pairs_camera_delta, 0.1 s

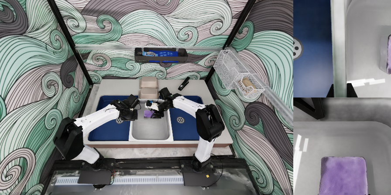R 37 121 863, -64 49 59, 0 -77 64, 52. L -97 137 818, 13 34 93, 99 -9 -11, 13. Camera 857, 2 -63 -77

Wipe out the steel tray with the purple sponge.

R: position x=+3 y=+56 z=-27 rotation rx=-4.5 ry=+1.9 rz=-1.0 grip=-40 | L: position x=-3 y=+5 z=+0 rotation rx=-1.0 ry=-0.4 rz=+1.1 grip=-13
